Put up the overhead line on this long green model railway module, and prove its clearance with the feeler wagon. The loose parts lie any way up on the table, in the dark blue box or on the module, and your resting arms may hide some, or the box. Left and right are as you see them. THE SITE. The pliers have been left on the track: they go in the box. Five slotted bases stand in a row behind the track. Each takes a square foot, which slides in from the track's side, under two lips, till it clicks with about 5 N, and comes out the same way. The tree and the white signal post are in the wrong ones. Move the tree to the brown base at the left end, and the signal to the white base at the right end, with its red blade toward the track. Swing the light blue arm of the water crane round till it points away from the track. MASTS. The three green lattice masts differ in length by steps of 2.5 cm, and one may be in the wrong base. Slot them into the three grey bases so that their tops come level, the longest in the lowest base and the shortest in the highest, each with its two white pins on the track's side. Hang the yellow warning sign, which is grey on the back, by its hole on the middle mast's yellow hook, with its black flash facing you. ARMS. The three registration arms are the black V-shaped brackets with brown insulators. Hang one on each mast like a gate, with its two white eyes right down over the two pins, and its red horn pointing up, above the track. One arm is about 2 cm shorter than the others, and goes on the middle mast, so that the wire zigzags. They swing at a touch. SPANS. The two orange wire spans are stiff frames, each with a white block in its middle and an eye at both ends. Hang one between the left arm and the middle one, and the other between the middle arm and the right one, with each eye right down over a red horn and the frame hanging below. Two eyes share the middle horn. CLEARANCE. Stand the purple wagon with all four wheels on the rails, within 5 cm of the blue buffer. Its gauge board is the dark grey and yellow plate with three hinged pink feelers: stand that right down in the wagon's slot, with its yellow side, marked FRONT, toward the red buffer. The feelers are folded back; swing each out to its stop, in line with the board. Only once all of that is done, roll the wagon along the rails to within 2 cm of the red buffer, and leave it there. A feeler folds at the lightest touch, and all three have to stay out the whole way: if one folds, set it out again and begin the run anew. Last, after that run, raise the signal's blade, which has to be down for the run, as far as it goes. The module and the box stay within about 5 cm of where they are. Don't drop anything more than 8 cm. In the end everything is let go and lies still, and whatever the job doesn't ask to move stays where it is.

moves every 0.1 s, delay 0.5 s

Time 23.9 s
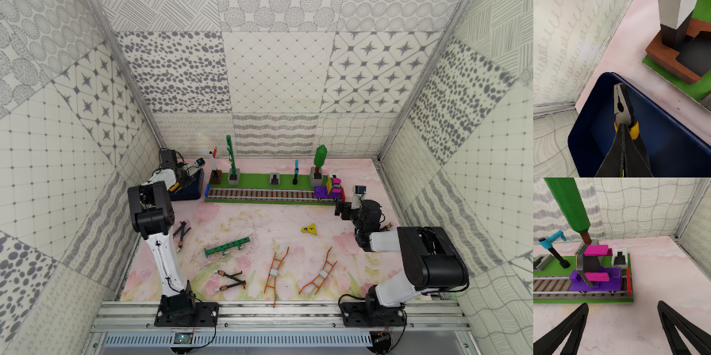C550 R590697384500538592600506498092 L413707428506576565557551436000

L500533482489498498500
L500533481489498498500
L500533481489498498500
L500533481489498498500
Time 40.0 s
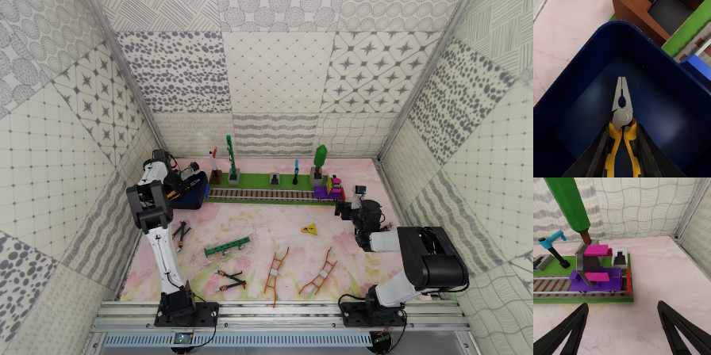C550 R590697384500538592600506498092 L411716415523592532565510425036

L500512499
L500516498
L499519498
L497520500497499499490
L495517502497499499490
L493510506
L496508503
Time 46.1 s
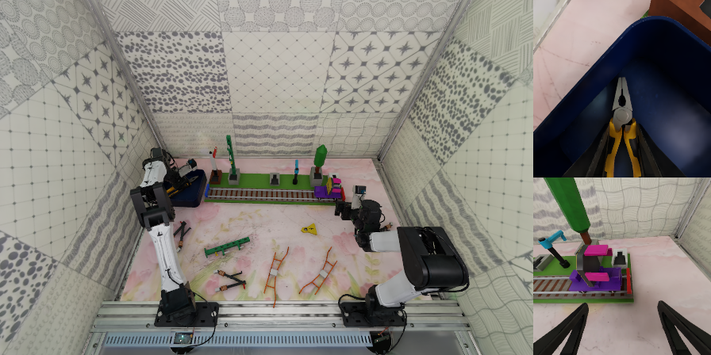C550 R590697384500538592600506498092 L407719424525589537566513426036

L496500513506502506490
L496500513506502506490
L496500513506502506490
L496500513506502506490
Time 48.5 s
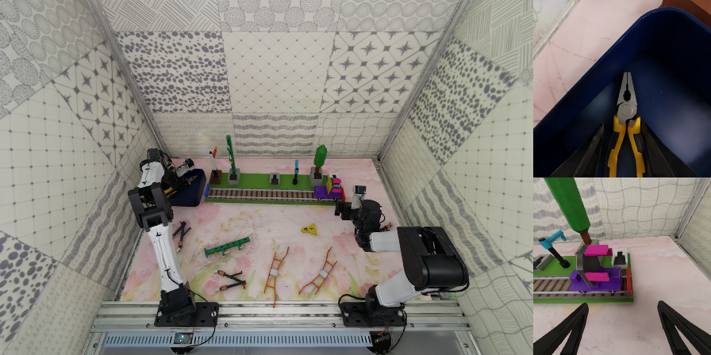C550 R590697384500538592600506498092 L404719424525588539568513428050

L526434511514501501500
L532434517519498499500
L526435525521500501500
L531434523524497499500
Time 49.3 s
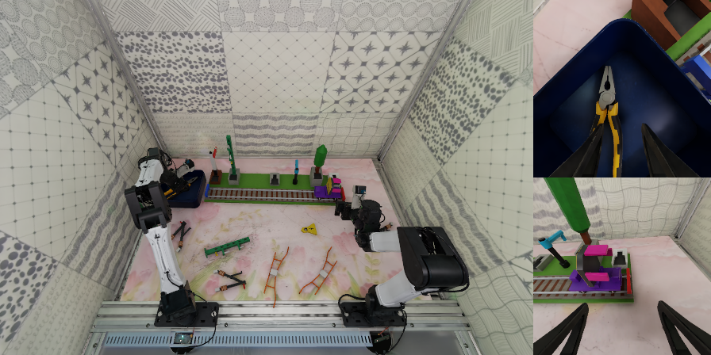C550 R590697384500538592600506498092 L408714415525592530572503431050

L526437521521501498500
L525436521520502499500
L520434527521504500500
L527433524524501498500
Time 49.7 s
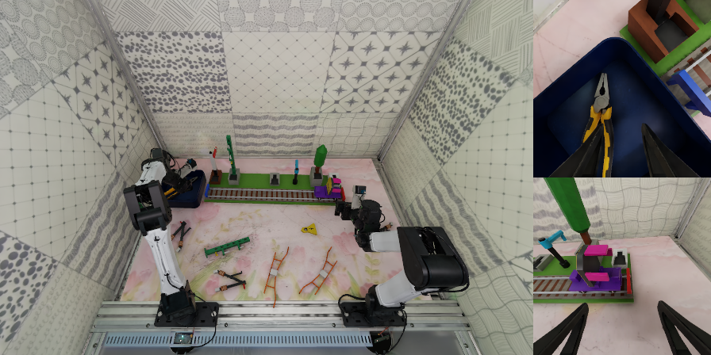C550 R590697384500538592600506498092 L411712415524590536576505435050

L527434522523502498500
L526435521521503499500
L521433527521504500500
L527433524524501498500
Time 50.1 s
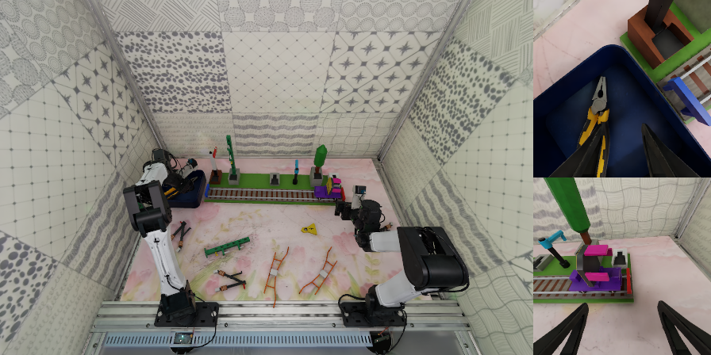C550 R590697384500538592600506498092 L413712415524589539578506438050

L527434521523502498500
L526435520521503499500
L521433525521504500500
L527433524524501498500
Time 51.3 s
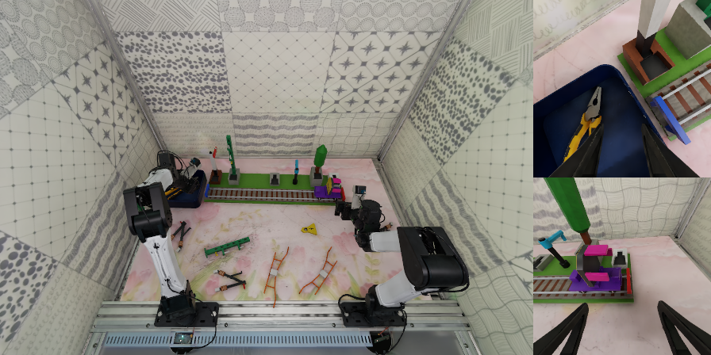C550 R590697384500538592600506498092 L420709415524583550584508446050

L530437519522502499500
L529437518521503499500
L525436522520505500500
L534435520524503498500
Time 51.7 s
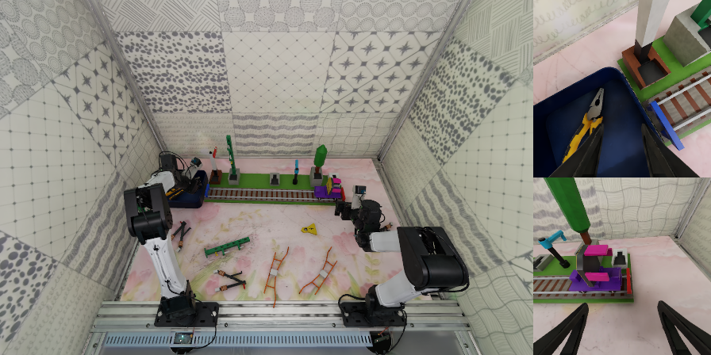C550 R590697384500538592600506498092 L422708415523580555586509450050

L534436519523503498500
L533436518522504498500
L533437520519507498500
L534437519519509498500
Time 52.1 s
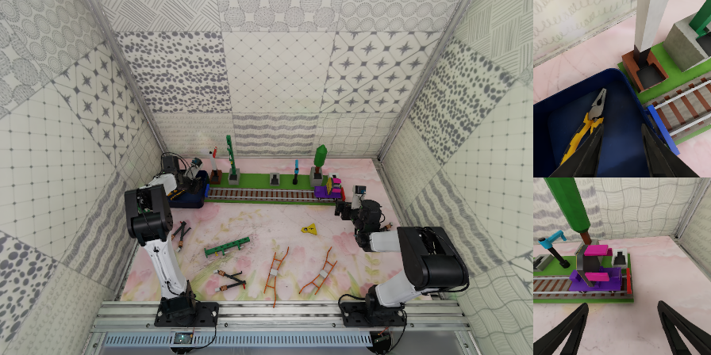C550 R590697384500538592600506498092 L423708415522579558588510454050

L534438518518510499500
L533438518518510499500
L543440516522506496500
L548451512523501493500
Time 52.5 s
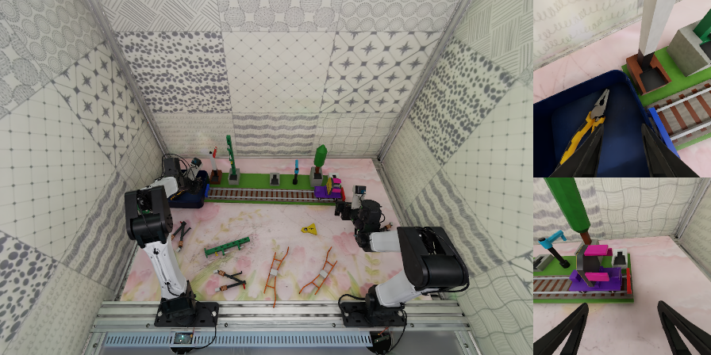C550 R590697384500538592600506498092 L423707416518576562590512459050

L535468507522491492500
L517481506520484491500
L508482510521479491500
L505476513523477491500
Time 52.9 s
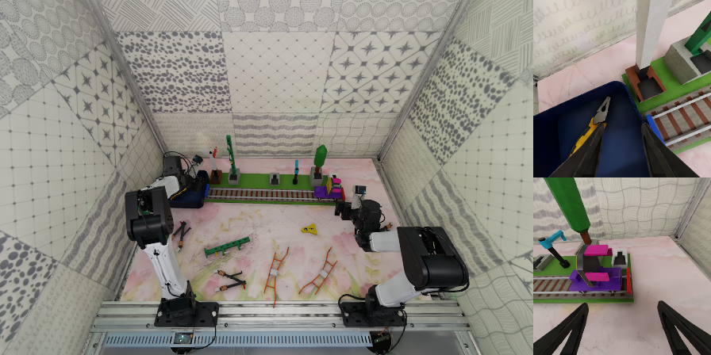C550 R590697384500538592600506498092 L428701418521571567589514457050

L504470516525477492500
L503469517525477492500
L497473516523478493500
L492481515520478493500
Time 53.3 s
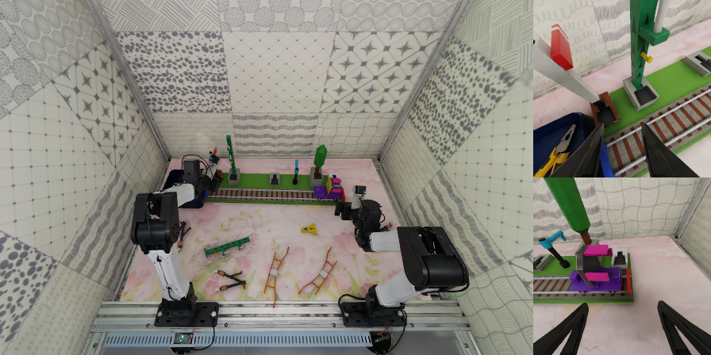C550 R590697384500538592600506498092 L449698417530558575589511456050

L490492512516480494500
L489499509513480494500
L490500507513481494500
L489498507513482494500
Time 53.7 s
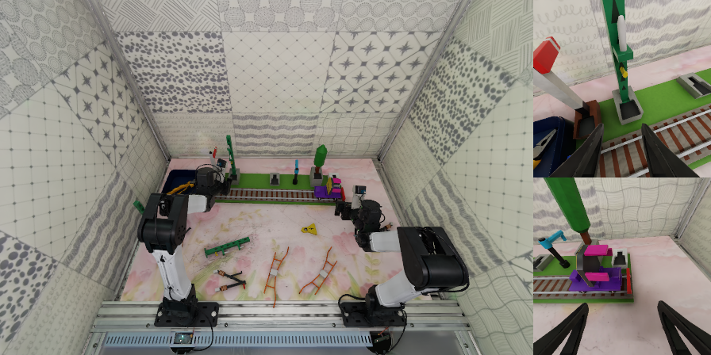C550 R590697384500538592600506498092 L459696417525543587595508468050

L485496507511484496500
L479495510508485498500
L476494513506487499500
L476496515505488499500
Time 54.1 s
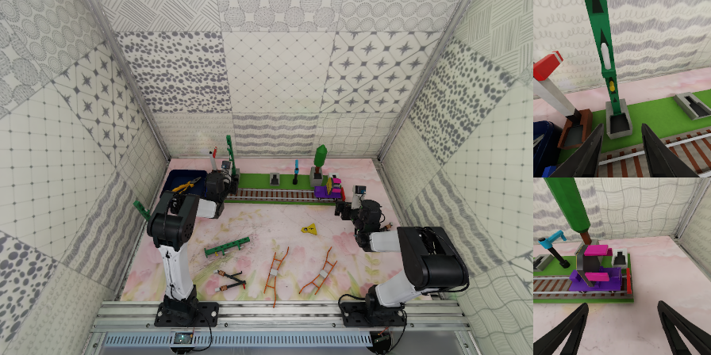C550 R590697384500538592600506498092 L464695418520531593597505477050

L479497517505489500500
L480495518505489500500
L481494518505490500500
L481493516505490500500
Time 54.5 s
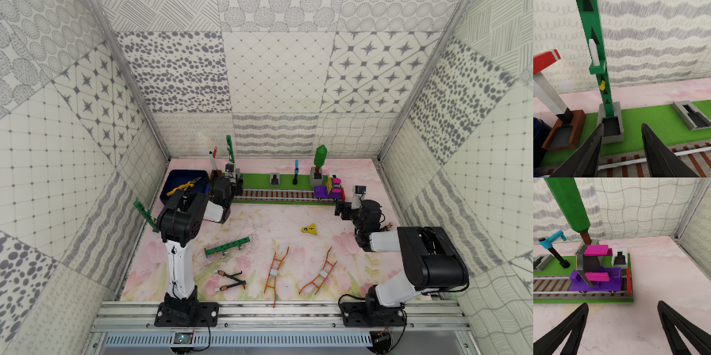C550 R590697384500538592600506498092 L468696419516523596599501484050

L480494514504491500500
L480494511504491500500
L480494509504491501500
L479494509503491501500
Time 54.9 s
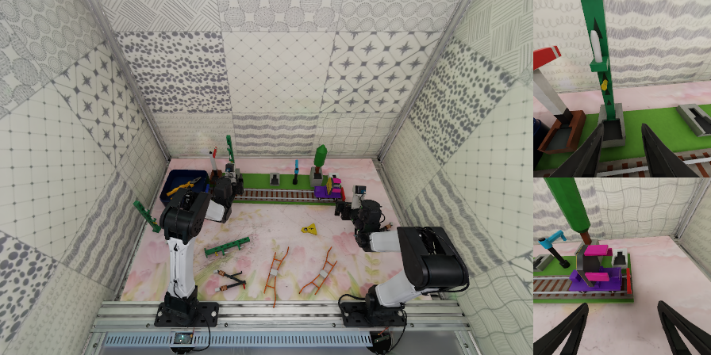C550 R590697384500538592600506498092 L468698421513522597599500487050

L479494509503491501500
L479494509503491501500
L482496507503492501500
L486498505502494501500
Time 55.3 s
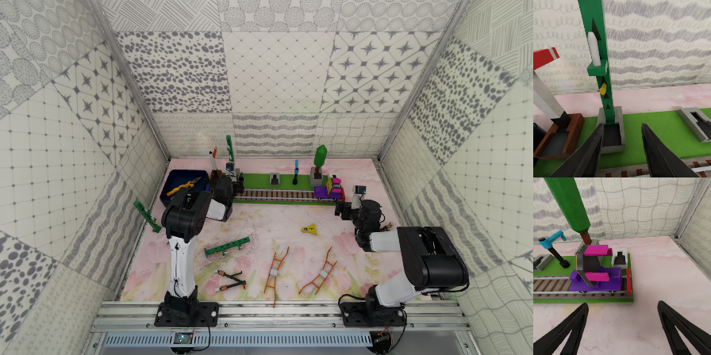C550 R590697384500538592600506498092 L468697423513521597599499487050

L489499503501496501500
L492499502
L497498501
hold
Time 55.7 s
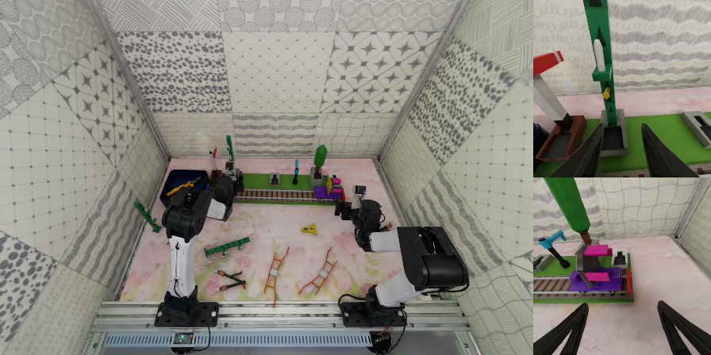C550 R590697384500538592600506498092 L467696424510519598599499490050

L502499500
L502499500
L502500500
L502500500
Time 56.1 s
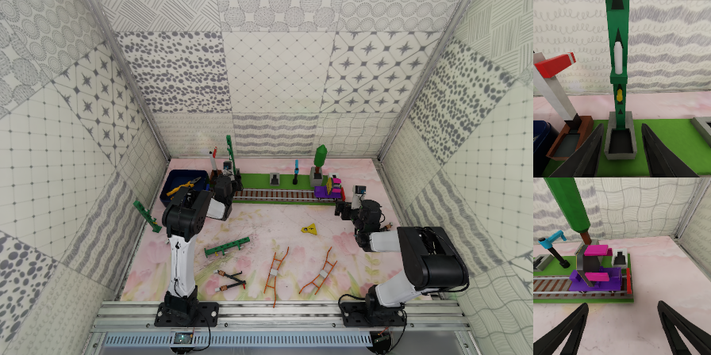C550 R590697384500538592600506498092 L464696425505518598600500495050

hold
L499501507
L497502514501499500500
L497504514
L497508513
L498510510
L498508511
L498509508
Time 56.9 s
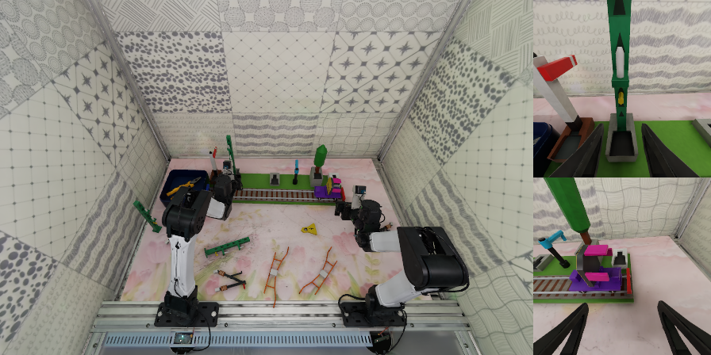C550 R590697384500538592600506498092 L464695426505516599600500495050

L498511507496500501500
L499512507496501501500
L499513508496501501500
L499513507496501500500
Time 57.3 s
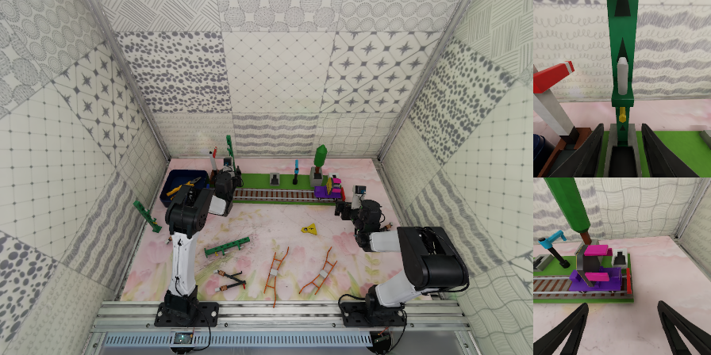C550 R590697384500538592600506498092 L463695431504514599600500496050

L499513504496501500500
L500512501496501500500
L500511500496501500500
L500510500497501500500
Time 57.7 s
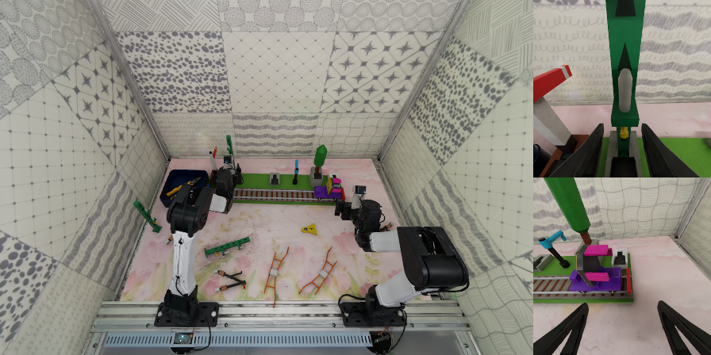C550 R590697384500538592600506498092 L463694433503513599600500497050

L501510500497501500500
L501509500497501500500
L500508499497501500500
L500505499
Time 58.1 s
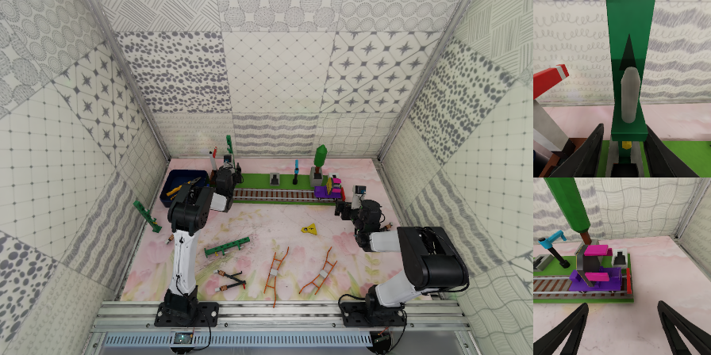C550 R590697384500538592600506498092 L463695435503514599600500497050

L499503500
hold
hold
hold
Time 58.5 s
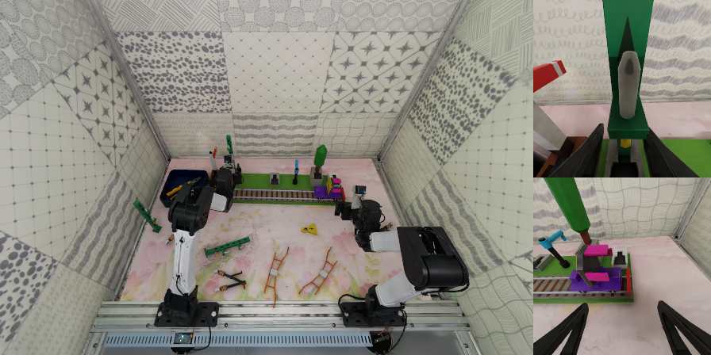C550 R590697384500538592600506498092 L463696435504515599600501496050

hold
L500499500500500500460
L500500500500500500460
L500500500500500500468
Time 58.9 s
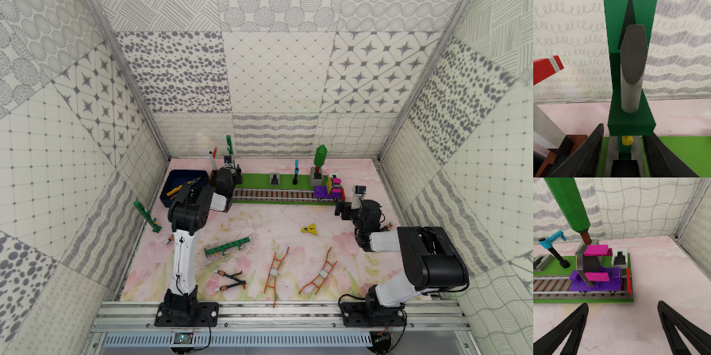C550 R590697384500538592600506498092 L463697435504517599600501496050

L499500500500499500485
L499500500500499500485
L499499500500499500485
L499496501497499500490
L499492503495499501490
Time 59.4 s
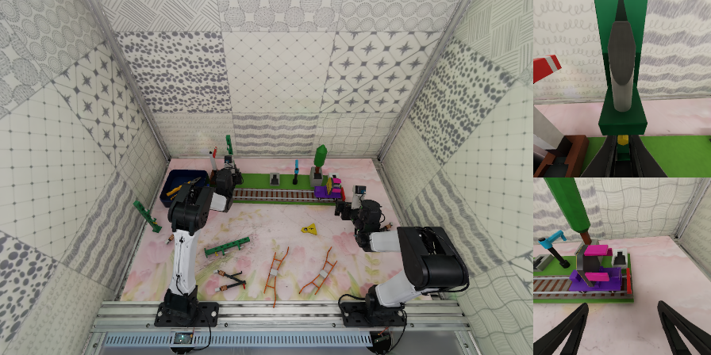C550 R590697384500538592600506498092 L463698435505517598600500495016

L499492502495499501490
L499492502496500501490
L500492500
L501492498
L501493496
L501493493497500501490
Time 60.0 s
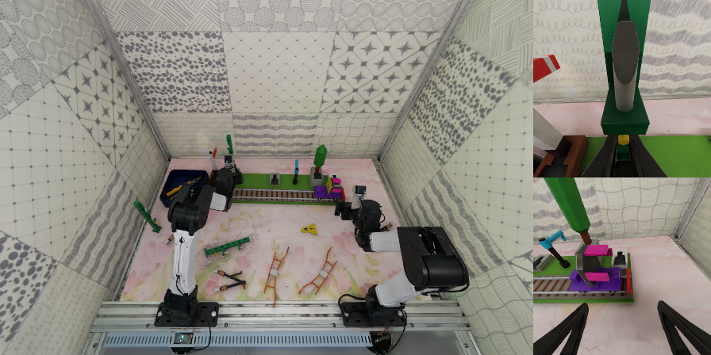C550 R590697384500538592600506498092 L463698436505518598600500495016

L501495491497500501490
L501496488496500501490
L500496488497500501490
L500499486496500501490
L500500484496500501490
L501501484496500501490
L500502483495500501490
L500503484496500501490
L500503486496500501490
L500503488496500501490
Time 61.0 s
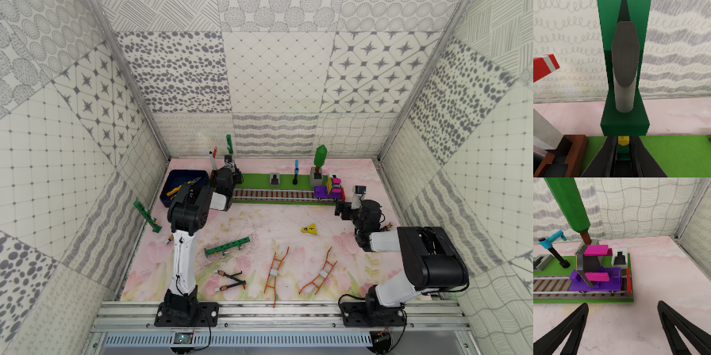C550 R590697384500538592600506498092 L463698435505519598600500495016

L500503490496499502490
L500503491496499502490
L500503491496499501490
L499503491496499501490
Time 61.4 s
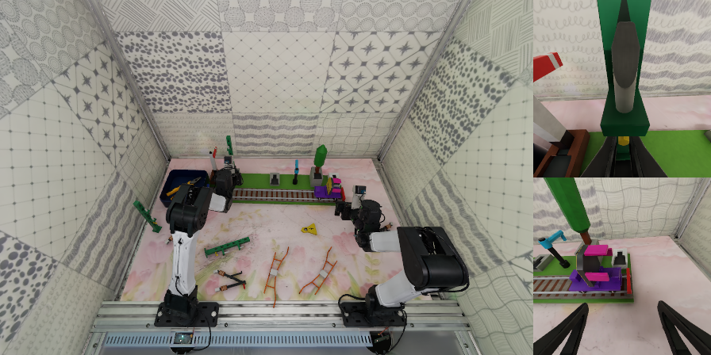C550 R590697384500538592600506498092 L463698433506520598600500494016

L499503492496499501490
L499503495497499501490
L499503498
L499503499
L499503499
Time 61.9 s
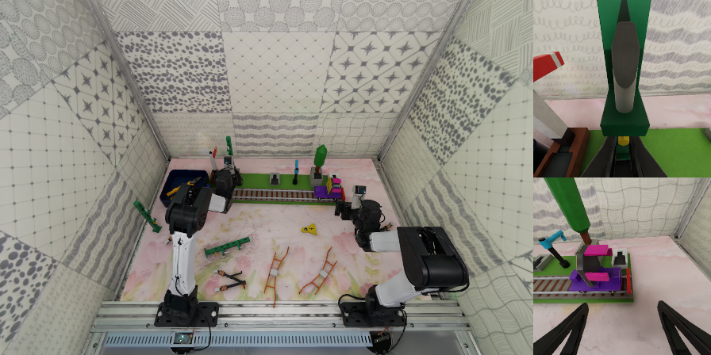C550 R590697384500538592600506498092 L463698432506520598600500494016

L500503499
L500503499
L500503499
L500503499
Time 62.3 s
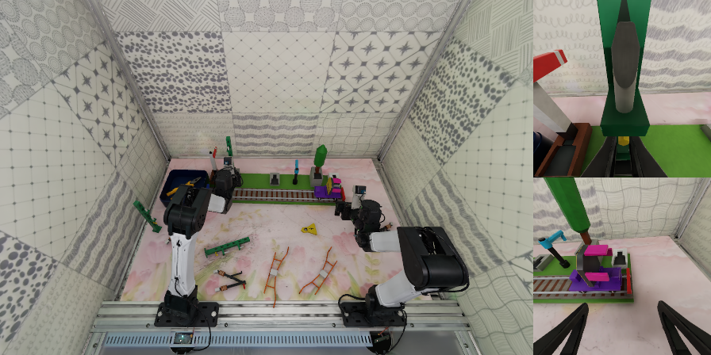C550 R590697384500538592600506498092 L463698431505522597600500495016

L500503499
L500503500
L500503500
L500502500
L500502500
L500501495
L501500490501500500490
L501500485
L501500484501501500490
L500494479502501500490
L500489472504501500490
L500478469505501500490
L501466470506501499490
L518462484508501498490
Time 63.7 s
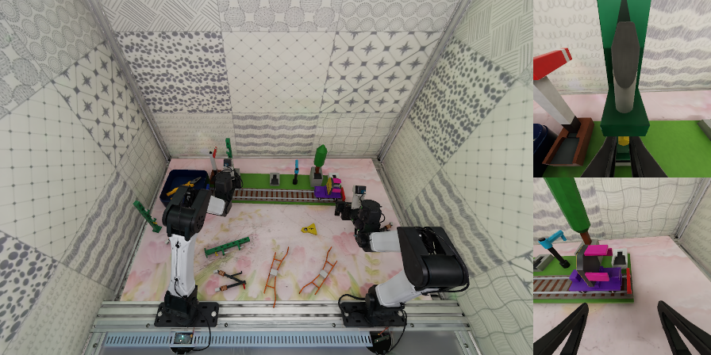C550 R590697384500538592600506498092 L463698427504522597600500496016

L536452499513501496490
L550454509515502495490
L538461511514501495490
L535462514514499493490
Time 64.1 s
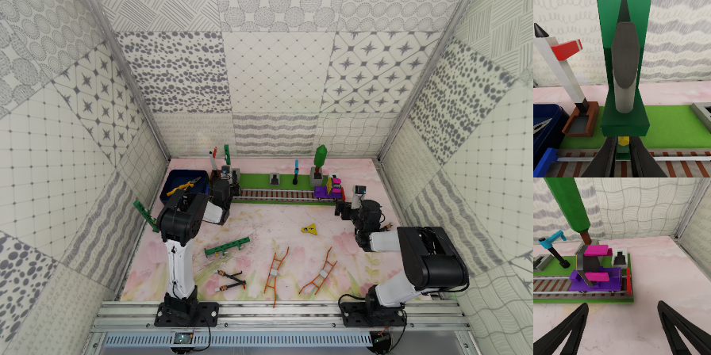C550 R590697384500538592600506498092 L462699418504525597600502496016

L536467514512498493490
L543470514511498493490
L538473512511500493490
L539476510510500493490
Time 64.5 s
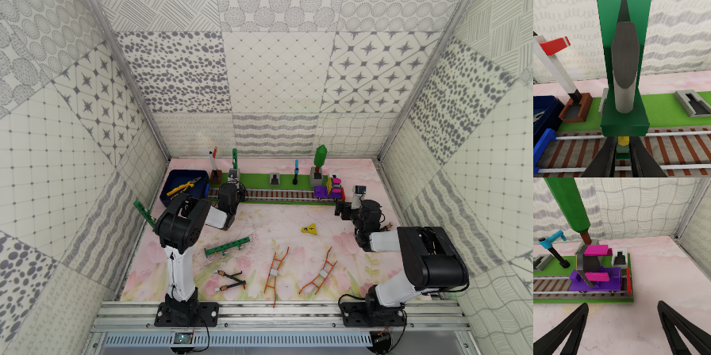C550 R590697384500538592600506498092 L471698410505529596600506493016

L538477511509499493490
L545476512510498492490
L537475512510499492490
L540476509509500492490
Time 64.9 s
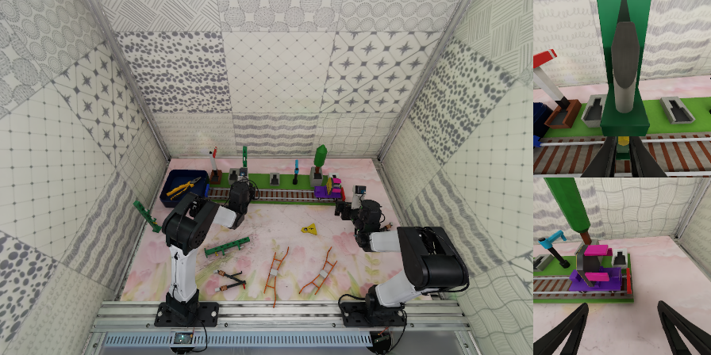C550 R590697384500538592600506498092 L481695411504526596600506494016

L539478510509499492490
L541477512509498491490
L537478511509499491490
L530483513508500491490
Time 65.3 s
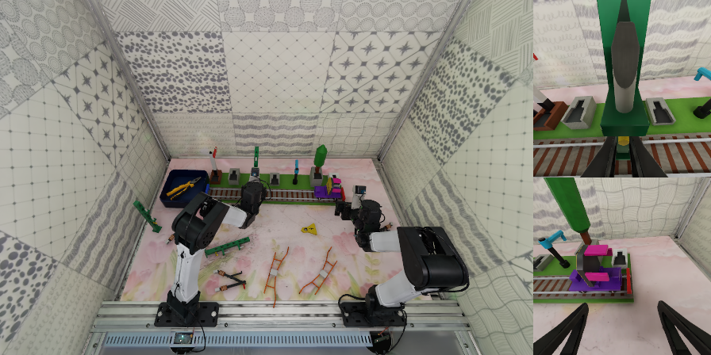C550 R590697384500538592600506498092 L490695411503526596600507494016

L521486519508499491490
L516488522508499491490
L514488521508499491490
L513485519508500491490
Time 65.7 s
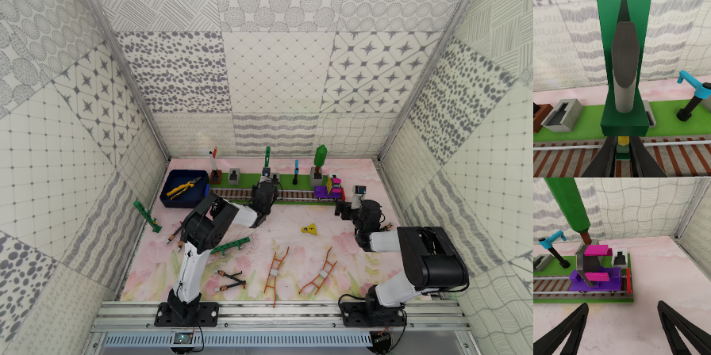C550 R590697384500538592600506498092 L503695411504525597600508494016

L513482518509500491490
L512481518509500491490
L512482518509500490490
L512483519509500491490
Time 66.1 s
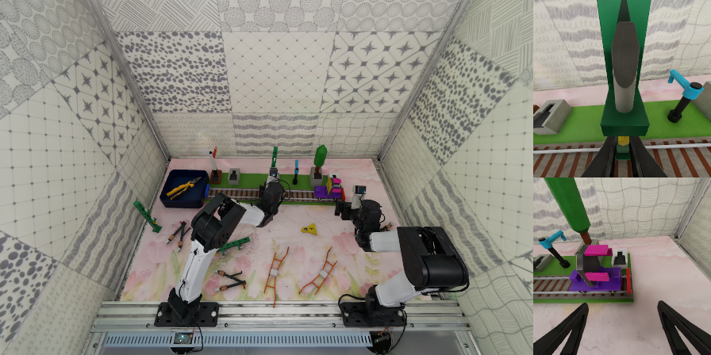C550 R590697384500538592600506498092 L509697413504525597600508494016

L511482517509500491490
L509480514508500491490
L507478512508501491490
L507477512509501491490
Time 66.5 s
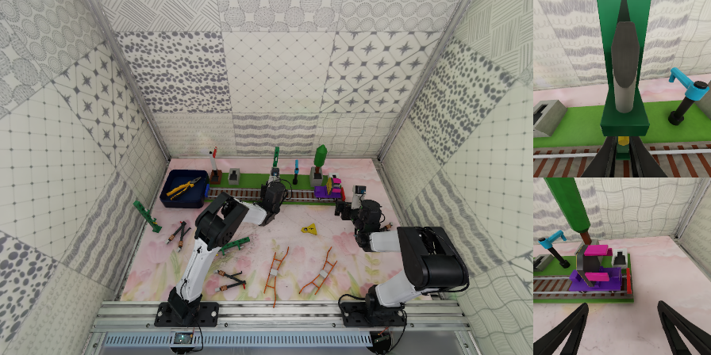C550 R590697384500538592600506498092 L510699415503525597600508495016

L507476512509501490490
L507475512509501490490
L507477511509501491490
L506481508508501492490
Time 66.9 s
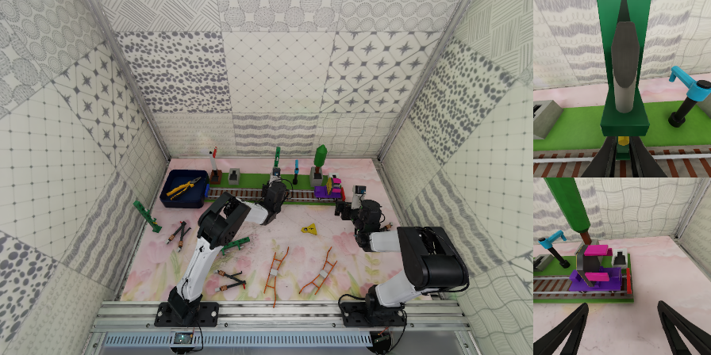C550 R590697384500538592600506498092 L511700416503526597600508495016

L505488505506501494490
L503494502503501497490
L502496501
L501497501
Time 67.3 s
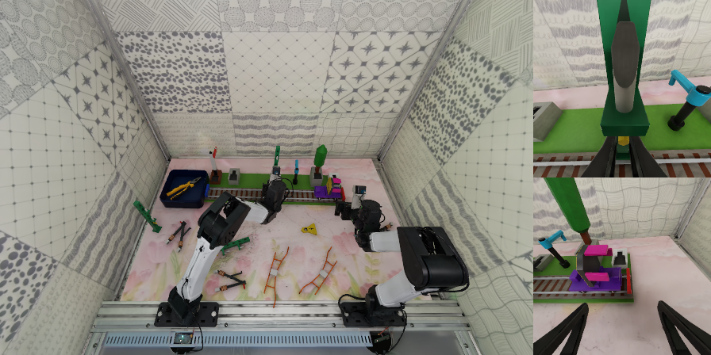C550 R590697384500538592600506498092 L512698418503524597600506495016

L500498500
hold
hold
hold
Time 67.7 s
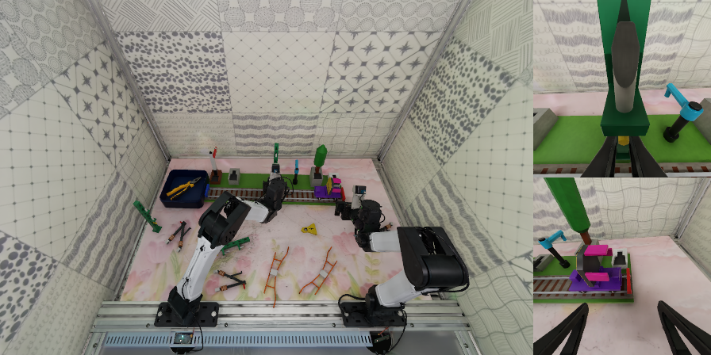C550 R590697384500538592600506498092 L513695419504519598600501495016

L500507501
L500514502499500499490
L501516502
L500518502
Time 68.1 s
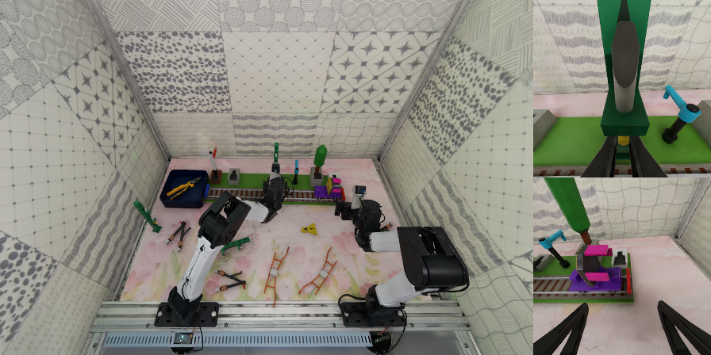C550 R590697384500538592600506498092 L513695420505518598600500495016

L500514502
L501510502499500499490
L501505501
L501505501
L500508501
L500511501
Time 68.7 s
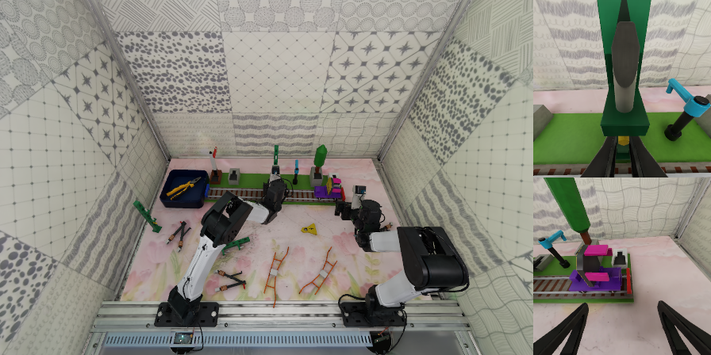C550 R590697384500538592600506498092 L513699420505519598600500495016

L500512501
L500509500
L500504500
hold
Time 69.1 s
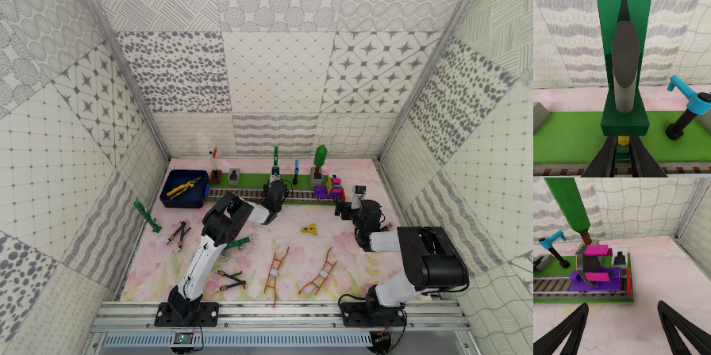C550 R590697384500538592600506498092 L513701420505519598600500495016

hold
hold
hold
hold
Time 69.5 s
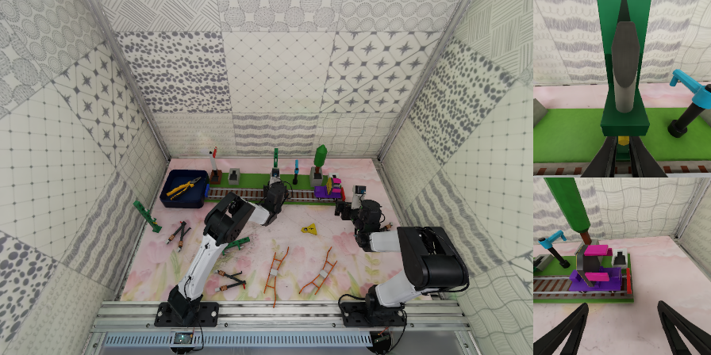C550 R590697384500538592600506498092 L513704420505520598600500495016

L500502500
L500502500
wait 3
L500502506
L500503512
L500503516
L499503516500500501490
